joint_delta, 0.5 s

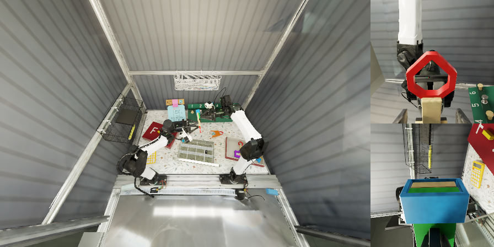R joints 12 99 104 -57 -74 35, 332 -64 356, -5 98 -21, 6 -21 -98, 9. L joints -32 85 52 52 55 77, 266 -23 344, 3 -98 18, 5 -18 -98, 46. Camera -147 49 897, 61 1 -79, -1 -100 -2

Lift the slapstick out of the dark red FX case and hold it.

R500500500501500501491 L484522536480481515501
